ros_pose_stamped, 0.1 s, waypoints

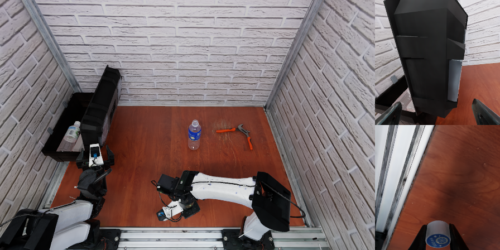R 101 -59 71, 0 0 -100, 89 46 0, 29. L 307 331 181, 94 34 4, 34 -91 -26, 91. Camera -131 -51 893, 63 -1 -78, 0 -100 2
right_pose: {position: {x: 0.1005, y: -0.0591, z: 0.0705}, orientation: {x: -0.519, y: -0.855, z: 0.002, w: 0.001}}
right_gripper: {position: 0.0289}
left_pose: {position: {x: 0.3074, y: 0.3313, z: 0.1815}, orientation: {x: -0.693, y: -0.029, z: -0.688, w: 0.215}}
left_gripper: {position: 0.0913}

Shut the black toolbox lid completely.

right_pose: {position: {x: 0.1005, y: -0.0590, z: 0.0695}, orientation: {x: -0.521, y: -0.854, z: 0.002, w: 0.000}}
right_gripper: {position: 0.0166}
left_pose: {position: {x: 0.3041, y: 0.3347, z: 0.1928}, orientation: {x: -0.673, y: -0.039, z: -0.704, w: 0.222}}
left_gripper: {position: 0.0924}
